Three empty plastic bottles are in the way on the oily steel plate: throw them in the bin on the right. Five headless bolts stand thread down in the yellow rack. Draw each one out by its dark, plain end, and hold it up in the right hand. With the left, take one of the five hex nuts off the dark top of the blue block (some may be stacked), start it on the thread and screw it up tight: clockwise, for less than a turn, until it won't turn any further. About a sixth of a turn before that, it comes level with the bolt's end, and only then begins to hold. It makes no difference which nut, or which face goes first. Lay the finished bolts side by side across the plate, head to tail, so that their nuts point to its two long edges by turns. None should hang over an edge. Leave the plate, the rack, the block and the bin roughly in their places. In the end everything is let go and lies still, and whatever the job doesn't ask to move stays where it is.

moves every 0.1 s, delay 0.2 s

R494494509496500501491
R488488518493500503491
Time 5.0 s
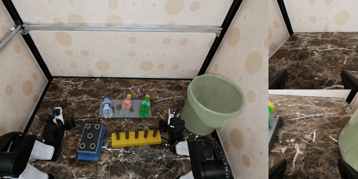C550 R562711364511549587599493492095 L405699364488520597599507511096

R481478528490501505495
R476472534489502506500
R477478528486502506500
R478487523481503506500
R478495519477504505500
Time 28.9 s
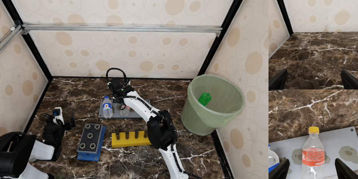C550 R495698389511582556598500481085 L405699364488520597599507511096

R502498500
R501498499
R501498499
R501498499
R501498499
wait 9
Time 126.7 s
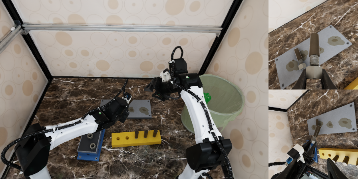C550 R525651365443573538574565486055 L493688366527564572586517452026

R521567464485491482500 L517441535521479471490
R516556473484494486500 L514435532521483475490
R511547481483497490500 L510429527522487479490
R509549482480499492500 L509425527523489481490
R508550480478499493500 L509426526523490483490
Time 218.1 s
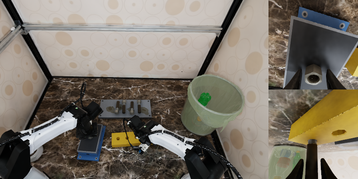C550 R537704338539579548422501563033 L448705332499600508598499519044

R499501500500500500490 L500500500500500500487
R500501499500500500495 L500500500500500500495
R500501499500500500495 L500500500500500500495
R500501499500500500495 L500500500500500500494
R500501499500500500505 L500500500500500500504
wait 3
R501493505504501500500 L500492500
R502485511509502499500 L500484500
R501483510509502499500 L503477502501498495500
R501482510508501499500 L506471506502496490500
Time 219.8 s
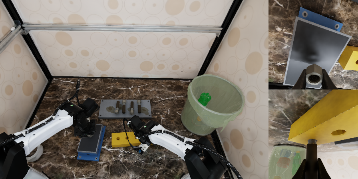C550 R537704338539579548422501563020 L448700332508599507596490525026

R501450510509501500500 L515480512505493479500
R498447512510501505500 L515481511505493479500
R495446514510501509500 L515481510505494478500
R490451517510501517500 L516479511506494478500
R485456520509501523500 L516478512506494478500
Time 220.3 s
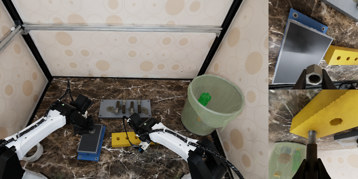C550 R537699338539579547423501563020 L451696335528596511589470534026

R481461521509501528500 L517477513507494478500
R476462523510500531500 L517477513507494477500
R471460526511499533500 L517476513507494477500
R468458528513498535500 L517474514508494477500
R466457530514497536500 L517473515508494477500
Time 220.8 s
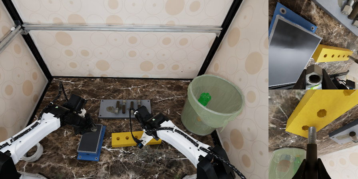C550 R536695339525586544426488566020 L454693337544589515579454541026

R465455530515496537500 L517472515509494477500
R464455530516494537500 L516472515509494477500
R464456529516492537500 L516471515509495476500
R463455529517490537500 L516469516510495476500
R461450531519490537500 L516467516510495476500
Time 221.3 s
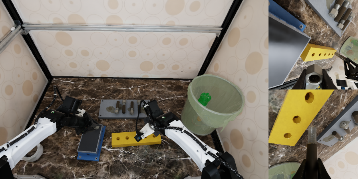C550 R530693344493589545437461567020 L458691339561576522560437549026

R459445532521488538500 L516466516511495476500
R463443529522490531500 L514468514510497481500
R463440530523489532500 L513467515511497482500
R463437530524488533500 L513466515511496481500
R467438528523489530500 L510469512511498484500
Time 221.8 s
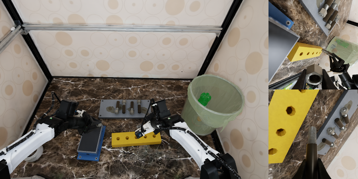C550 R525695348469584545447445565020 L461689341572563529543427553026

R466436529524488531500 L511467512511497482500
R469438525523490526500 L509467511511499486500
R466438526524487529500 L510467511511498484500
R465438527524486531500 L510465512512497482500
R462437529525483534500 L511464512512496479500
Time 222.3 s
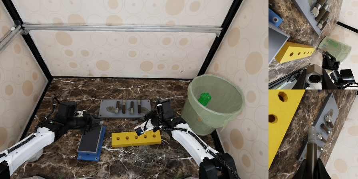C550 R519692352448571548457430557020 L463686344578552535527421555026

R467437525524485529500 L510465510512498483500
R472434520524488524500 L509463509513500487500
R471430519525486526500 L510461510514499486500
R475433517524488523500 L508466507513500488500
R472435518525484525500 L509467507512499486500
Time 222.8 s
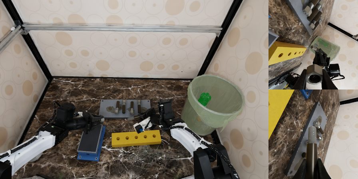C550 R514692357432557547467419549020 L465684346581540542512418556026

R471435518527481527500 L511465509512498483500
R467432519530477529500 L515463511513496481500
R473432515528480524500 L512467509512497484500
R479430509527484520500 L508468508512498489500
R484427505525488516500 L504468508513499492500
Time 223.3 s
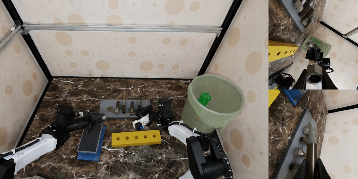C550 R508692362419540543477411540020 L468682348584528547497417555026

R487429505524490514500 L503471506512500495500
R483432508526486517500 L507472508512498491500
R478432510528482520500 L511472510511497488500
R475434511529479521500 L513473511510496487500
R477440509528481519500 L512475510509496488500
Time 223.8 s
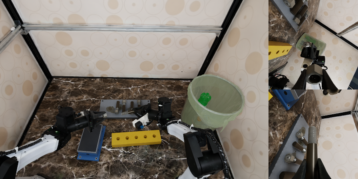C550 R505688363413530539483407532020 L469678349584520550490415552026

R480442503526483516500 L509474510510497490500
R482443498524486513500 L507475509510498492500
R484445497522488511500 L507477508509498494500
R484449496521489510500 L508477507509499495500
R483455496519490509500 L509476507509499495500
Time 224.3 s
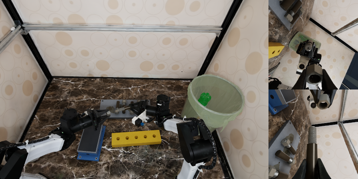C550 R500683367406514530492403521020 L473677352584513553480416551026

R485459496518491508500 L507475507510499496500
R488460498516493507500 L505474507510499496500
R491459500516494507500 L504472506511500496500
R493459501516495507500 L504472506511500496500
R493460501516495507500 L504473506510500496500
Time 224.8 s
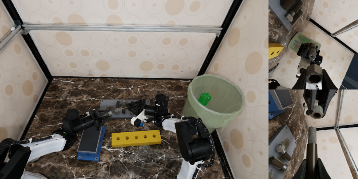C550 R496681365404510524494402517020 L475678353583513554479417552026

R493462501516495507500 L504473505510500496500
R494462501516496506500 L503476505509500496500
R495465501515497506500 L502483503506500498500
R497474500512498504500 L501491501503500499500
R499482499508499503500 L500497500
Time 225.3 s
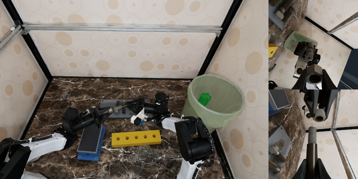C550 R495677366403507522496401511020 L476673354583506555476414546026

R500488500505500502500
R500492501504501501500
R500494501503502501500
R500496501
R501497501
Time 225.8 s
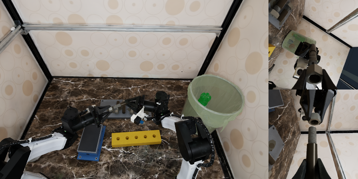C550 R494672365402502520499400504020 L476672354583505555476414544026

R501498502
R502499502
R502499502
L500501499
L500502499
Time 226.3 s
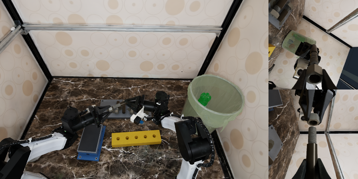C550 R494671365402501520499400502020 L476672354583505555476414544026

L500502499
R501502500 L500502499
R501503499 L500502499
R500503499 L500502499
R500503499 L500502499
R500502499 L500502499
R500502499 L500502499
R500502499 L500502499
R500503499 L500502499
R500502499 L499502499
R500502499 L499502499
R500502499 L499502499
R500502499
R500502500
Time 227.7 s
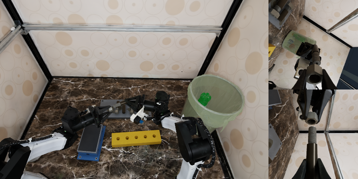C550 R494670366402501521499400501020 L476672354583505555476414545026

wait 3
R498501498499499499490 L500499500500500500490
R496501497499498500490
R493500495
R491499494501497500490
R490499493501497500490
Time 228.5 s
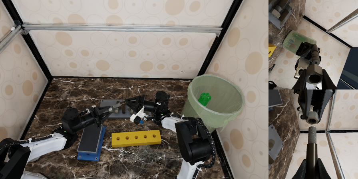C550 R494671365402502521499400503020 L476672354583505555476414545026

R491499493501497500490
R491499494501497500490
R491499495501497500490
R491499496501497500490
R493498497
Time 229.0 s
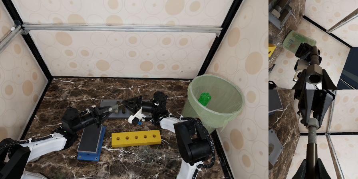C550 R491671363402502518499400504020 L476672354583505555476414545026

R495498499
R496498500
R497498501
R497498500
R497498501
R497498501
R497498501
R498498501
R499498502
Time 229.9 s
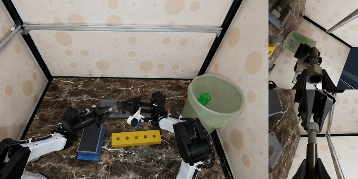C550 R489672362401502516498400504020 L476672354583505555476414545026

R499498502
R499498502
R500499502
L501502501503500502490
R500500501500500500490 L501502501506500504490
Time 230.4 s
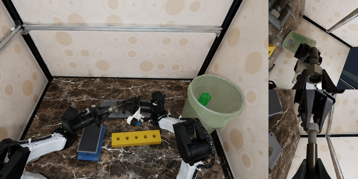C550 R489671362401502515498400503020 L476672354583505555476414544026

R500500501499500499490 L503502502512500508490
R500501501497500498490 L504503502516500510490
R500501501496500497490 L505503503520500513490
R501502500495501497490 L507504503523501514490
R501502499494501497490 L508504503525501515490
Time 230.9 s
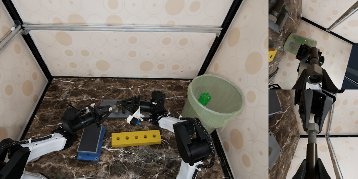C550 R488670362401503515498400503020 L476671354583504556481408534026

R501502498494500497490 L509502502526501516490
R500499497494500497490 L508500501527501516490
R499496495495499497490 L507498499528502516490
R499497494495499497490 L508498498528502516490
R500497494495499496490 L508499497529502516490
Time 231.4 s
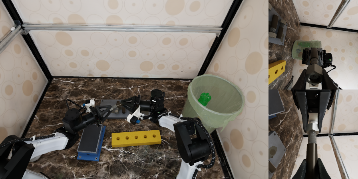C550 R489672364401506516495401510020 L476672356582503558498400508026

R500497493495500496490 L507498497529503516490
R499497492495500496490 L507498496529503516490
R499497491495500496490 L507499496529503516490
R499497492495499496490 L506499496529503516490
R498498492495499496490 L506499496530502516490
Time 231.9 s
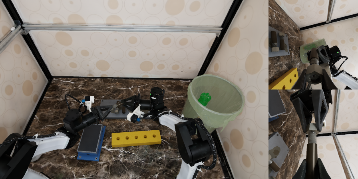C550 R489672364402510515493401515020 L476672357582501557514403480026

R498497492495500496490 L505499495529502516490
R499497492495500496490 L505499495529503516490
R499497492495500496490 L505499495529503515490
R499498492495500496490 L504499495530503515490
R499498492495500496490 L504499495530503516490
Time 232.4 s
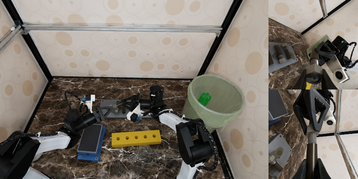C550 R489672364402514514489403521020 L477672357583498556533420449026

R499497492495500496490 L503499494530503516490
R499496492495500496490 L503498494530503516490
R499497492495500495490 L503499494530503516490
R499498492494500495490 L504499494529503516490
R500498491494501495490 L504499494529503516490
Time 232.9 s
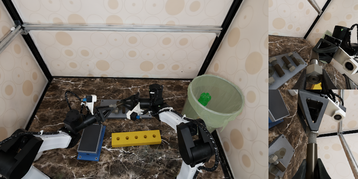C550 R489672364402517513486404526020 L477672357584496555544447428026

R500498491494501496490 L504500494529504516490
R500499492494501496490 L504500494529504516490
R500498492494501495490 L504500495529503516490
R500497493494500495490 L504499495530503516490
R500498493494500495490 L504499496530503516490
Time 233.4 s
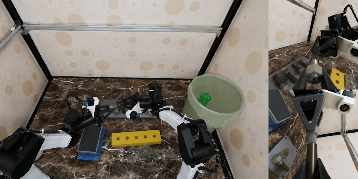C550 R489672364403521512484406531020 L477672357585495552550477417026

R500499493493501495490 L505500496529504516490
R501500493492501496490 L505501496529504517490
R501501493492501496490 L505501496529503517490
R501501493491501495490 L505501497530503518490
R500500500500500500490 L500500500500500500490
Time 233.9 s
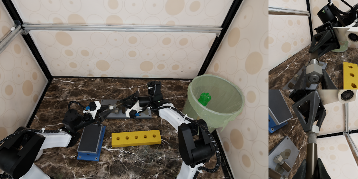C550 R488671364403524510480408533020 L477671357586493550550514415026

R500500500500500500490 L500500500500500500490
R500504498 L501503499
R501504498 L501504498
R501504498 L501504498498501500527
R500504498 L501503498498501500527
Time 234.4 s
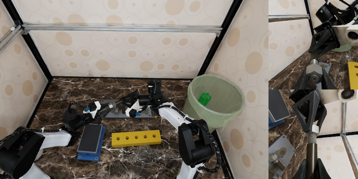C550 R488669365403523510480406527020 L476669358586491550551522417026

R500504498 L501503498498501500519
R500503495497498500490 L501503498
R500503494497498501490 L501503498
R500503494497498501490 L501502498
R500503495497498501490 L490502492
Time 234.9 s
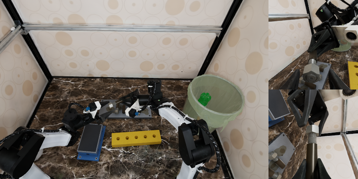C550 R488669366404524513480406527020 L476669358586491550551522417052

R500503495497498500490 L480503486
R500503495498498500490 L466501485496495501500
R500503495498498500490 L457495490493489501500
R500503495 L467494495494490501500
R499506497495502502490 L469499501490487501500
